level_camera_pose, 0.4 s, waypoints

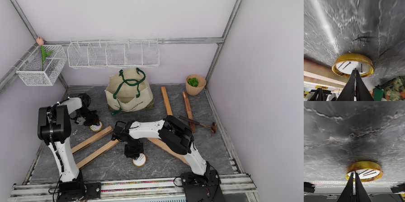R -79 831 265, 4 96 -26, 99 -2 10, 7. L -346 833 482, 26 96 -1, -3 2 100, 0. Camera 855, 1 77 64, 100 -2 0
R480708316504596474599498510007 L413708370526596499497502600000

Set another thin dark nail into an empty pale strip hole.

L413705371526596499497502600000
